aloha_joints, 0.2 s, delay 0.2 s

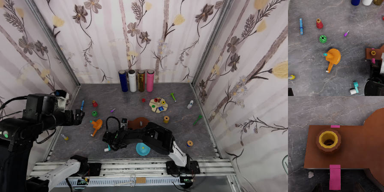R joints 73 122 80 -37 45 74, 236 59 32, 71 -9 -70, -11 -99 2, 37. L joints -13 56 99 -91 -4 -10, 175 279 367, 67 -6 -74, -4 -100 4, 101. Camera -141 -59 877, 64 -1 -77, -2 -100 0
[-0.223, 0.984, 1.729, -1.588, -0.077, -0.180, 1.00, 1.267, 2.125, 1.391, -0.642, 0.787, 1.284, 0.37]

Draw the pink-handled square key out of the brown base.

[-0.223, 0.984, 1.729, -1.588, -0.077, -0.180, 1.00, 1.242, 2.136, 1.372, -0.563, 0.761, 1.255, 0.36]
